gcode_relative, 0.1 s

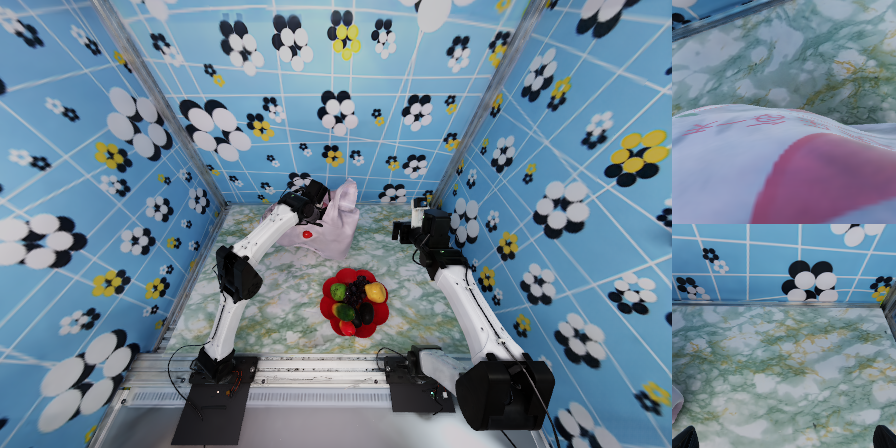R 396 -304 254, 86 1 -50, 1 -100 0, 92. L 495 29 173, 53 -9 -84, -29 -95 -8, 44. Camera -47 -53 799, 64 0 -77, 0 -100 0

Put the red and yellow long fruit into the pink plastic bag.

T2 G91 G1 X-0.2 Y0.4 Z-16.3 A0.6 B1.1 C0.2 S0.0
